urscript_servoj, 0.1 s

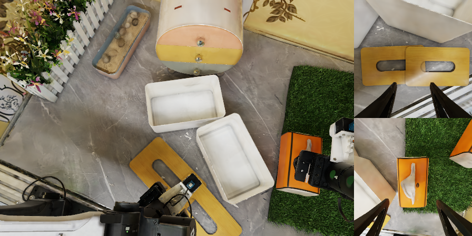R joints 7 89 75 -60 -1 -2, 337 -263 151, 29 5 -96, 15 -99 0, 94. L joints -73 85 54 -41 -17 -42, 141 23 84, 37 -20 -91, -45 -89 1, 64. Camera 162 13 742, 27 12 -96, 37 -93 -1
servoj([0.1137, 1.5517, 1.3126, -1.0388, -0.0216, -0.0280]) # right
rq_move(0) # right
servoj([-1.2756, 1.4753, 0.9363, -0.7129, -0.2899, -0.7410]) # left
rq_move(81) # left

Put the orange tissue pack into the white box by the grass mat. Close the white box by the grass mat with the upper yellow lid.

servoj([-1.2832, 1.5022, 0.9584, -0.7427, -0.2931, -0.7580]) # left
rq_move(83) # left
